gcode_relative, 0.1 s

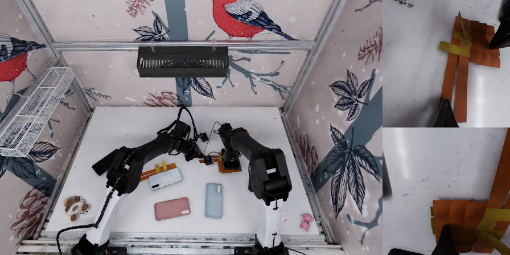R 361 -214 22, -3 -2 -100, 100 5 -4, 0. L 432 -91 16, 1 -73 -69, -96 -20 19, 0. Camera -103 -53 912, 62 1 -78, 0 -100 -1

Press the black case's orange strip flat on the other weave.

T1 G91 G1 X-0.8 Y-0.1 Z-3.1 A-0.1 B0.5 C0.0 S0.0
